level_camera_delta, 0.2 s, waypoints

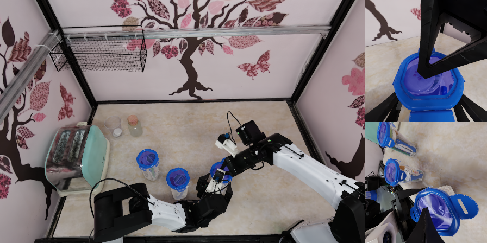R 128 721 355, -61 79 1, 68 52 51, 0. L 120 776 342, 43 33 84, 89 2 -46, 82. Camera 882, -2 77 64, 100 2 0

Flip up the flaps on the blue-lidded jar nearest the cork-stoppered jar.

R504509496497501496500 L499496498500501499501
